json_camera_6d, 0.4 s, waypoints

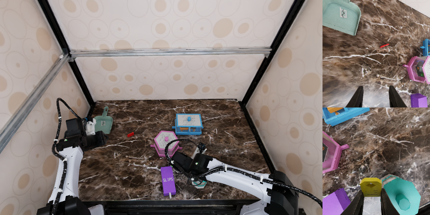R 160 280 795, 20 17 97, 91 33 -25, 25. L -292 157 818, 23 7 97, 92 -34 -19, 36. Camera 907, -1 -67 -74
{"right": {"position": [0.160, 0.280, 0.795], "rotation": [0.361, -0.929, 0.084, 0.911, 0.331, -0.247], "gripper": 0.025}, "left": {"position": [-0.292, 0.157, 0.818], "rotation": [-0.317, -0.937, 0.145, 0.920, -0.341, -0.192], "gripper": 0.036}}

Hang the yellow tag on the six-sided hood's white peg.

{"right": {"position": [0.069, 0.292, 0.812], "rotation": [0.123, -0.963, -0.238, 0.984, 0.150, -0.096], "gripper": 0.018}, "left": {"position": [-0.292, 0.157, 0.818], "rotation": [-0.317, -0.937, 0.145, 0.920, -0.341, -0.194], "gripper": 0.036}}
